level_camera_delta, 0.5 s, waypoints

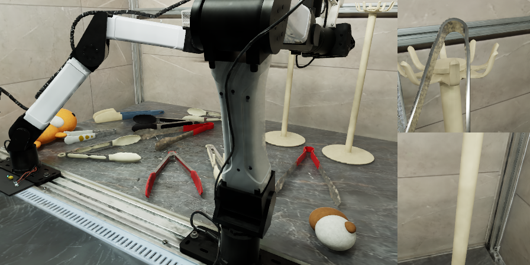R 339 51 743, 79 12 61, 62 -12 -78, 34. L 210 5 891, 85 -16 50, 52 7 -85, 4. Camera 372, 0 34 94, 100 0 0

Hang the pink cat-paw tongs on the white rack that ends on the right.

R500500500500500501500 L513507508500501502496
